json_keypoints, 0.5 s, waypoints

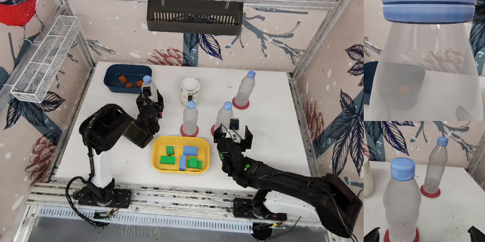R 268 -185 180, 97 -15 -20, -12 -98 15, 90. L 436 175 157, 98 18 -1, 18 -98 2, 63. Camera -192 -7 946, 53 3 -85, 7 -100 1
{"right": {"points": [151.7, -167.7, 203.7, 274.4, -131.3, 171.8, 261.5, -239.1, 188.0]}, "left": {"points": [318.3, 153.3, 158.7, 443.9, 134.4, 158.3, 428.6, 216.2, 156.2]}}

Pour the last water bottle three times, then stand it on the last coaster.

{"right": {"points": [151.7, -167.7, 203.6, 274.5, -130.8, 171.8, 261.5, -239.6, 188.0]}, "left": {"points": [311.9, 156.3, 123.6, 433.5, 158.5, 115.8, 425.5, 199.6, 116.0]}}
